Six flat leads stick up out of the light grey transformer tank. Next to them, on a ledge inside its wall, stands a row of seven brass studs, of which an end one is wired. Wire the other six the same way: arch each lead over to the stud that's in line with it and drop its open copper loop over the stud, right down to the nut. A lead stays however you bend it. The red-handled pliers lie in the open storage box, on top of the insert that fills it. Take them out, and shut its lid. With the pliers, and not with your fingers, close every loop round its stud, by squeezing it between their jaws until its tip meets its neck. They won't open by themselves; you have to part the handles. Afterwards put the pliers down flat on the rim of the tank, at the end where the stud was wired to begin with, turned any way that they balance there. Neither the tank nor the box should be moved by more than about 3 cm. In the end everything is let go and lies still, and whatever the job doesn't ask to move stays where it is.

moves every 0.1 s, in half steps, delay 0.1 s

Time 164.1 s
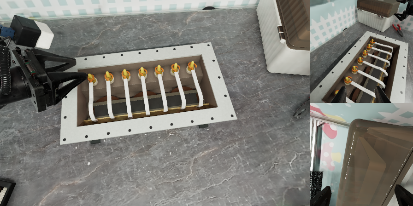C564 R616596340517508598523597488093 L464586311574540554559499419042

R485474461512492497500
R487466461512494495500
R487468465513494493500
R489472467511494493500
R490476475508494495500
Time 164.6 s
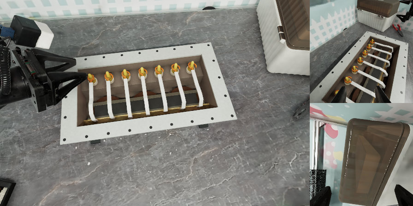C564 R615596334517507598521597489093 L464586311574540554559499419042

R490478477508494495500
R490478477508494495500
R488484473506494495500
R490482473506494495500
R490480479506494495500
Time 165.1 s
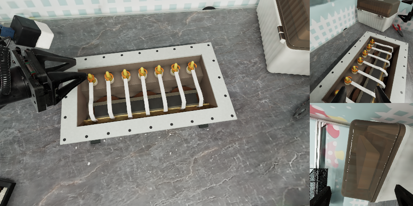C564 R615595331517506598522597490093 L464586311574540554559499419042

R491484483506494495500
R491490487504494494500
R491492487504494494500
R491490489504496494500
R493490489504496494500
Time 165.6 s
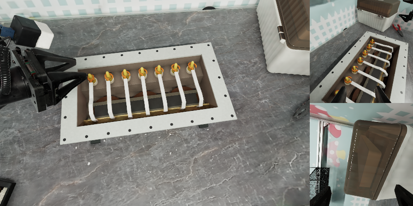C564 R614594330516506599522597491093 L464586311574540554559499419042

R495486492506496495500
R497484494506496495500
R496486498504498494500
R496492500
hold
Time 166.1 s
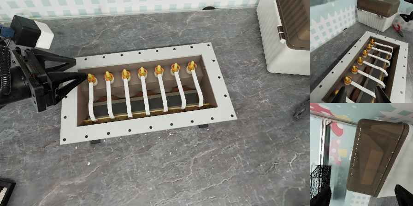C564 R614592329514503599524597494093 L464586311574540554559499419042

hold
R500504500
R500504500
R500504500
hold
R502504500
R502504500
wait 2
R503516486484502495495
R506530472469504489495
R509542461457504484491
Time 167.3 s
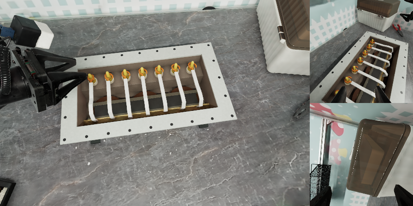C564 R614592328515506599527596491089 L464586311574540554559499419042

R514556457447506482494
R515578465439506483492
R514584471435506483495
R520572480437508481492
R522562482442508477495
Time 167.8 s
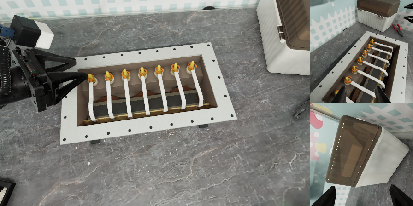C564 R616602321519533593537585462077 L464586311574540554559499419042

R521558484442508477493
R517558485442508475495
R519560488442508477493
R521564486442510477495
R523562484442510475493
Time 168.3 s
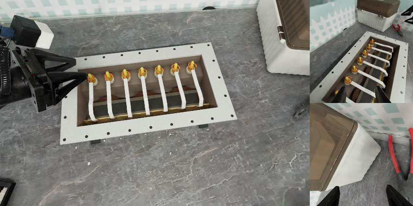C564 R618611320528557577546562437066 L464586311574540554559499419042

R523556484442510475495
R526552482444510475493
R526548482444512473495
R526550480444512473492
R524550480442510473494
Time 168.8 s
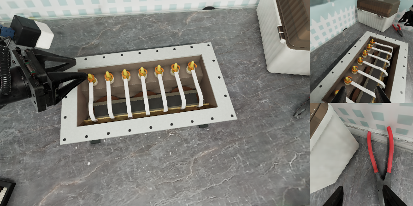C564 R620622319539574555551532420055 L464586311574540554559499419042

R526548480444510473493
R524544480448510476500
R522542480461510481500
R520540482475508486500
R515536483487506491500
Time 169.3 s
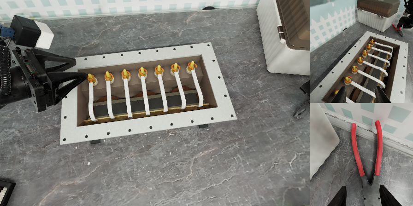C564 R623631317549580533551504414049 L464586311574540554559499419042

R513532491493504493500
R511530493494504496500
R509524493494504496500
R509522493494504496500
R509522491494504496500
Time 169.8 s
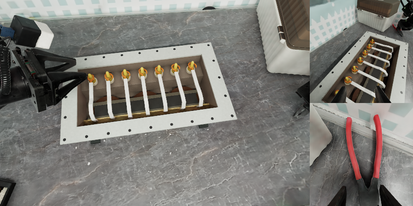C564 R624635318550580533551503414049 L464586311574540554559499419042

R509526489494504496500
R507530489492504497500
R507526489492504497500
R509520491494506498500
R507512491494504496500
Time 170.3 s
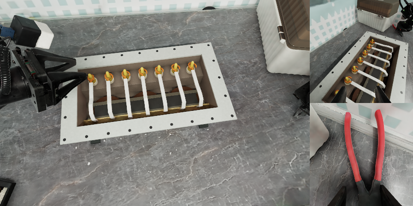C564 R624638318550580532551502414049 L464586311574540554559499419042

R507510491494504496500
R507510489494504498500
R507510489494506498500
R505510488494504498500
R503506490
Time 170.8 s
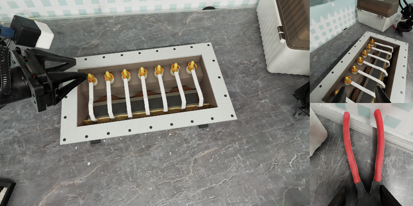C564 R624639317551580531551501414049 L464586311574540554559499419042

R502504494
R500502496
R498502496
R498502496
hold
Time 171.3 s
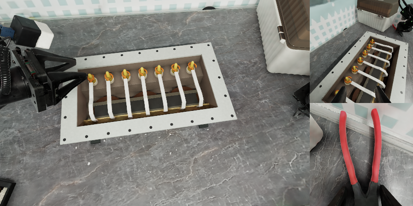C564 R625639316552580530550499413049 L464586311574540554559499419042

hold
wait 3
R496502498500496500500
R494502496500494500500
R491502493500490500492
R489502491500488500492
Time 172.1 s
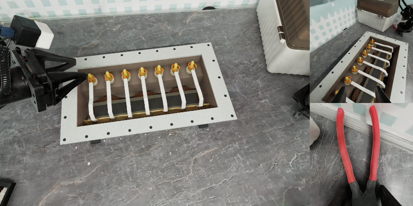C564 R625640316552580530550500413046 L464586311574540554559499419042

R491502491500490500494
R491502493498490502500
R490502495498492502500
R490502495498492504500
R490502495498494504500
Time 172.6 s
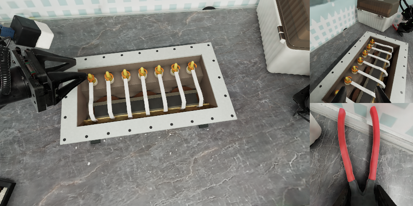C564 R625640315553579532552500414040 L464586311574540554559499419042

R492502495496494504500
R490502495496494504500
R492502495498496504500
R494502498
hold
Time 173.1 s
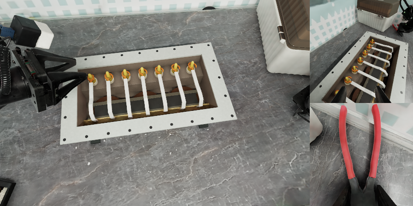C564 R624640315551580532554500416040 L464586311574540554559499419042

R498500500500500500460
R498500500500500500460
R500500498498500500470
R502502496498500500469
R502500498498500500469
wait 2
R496492496
R494484496
R491474493
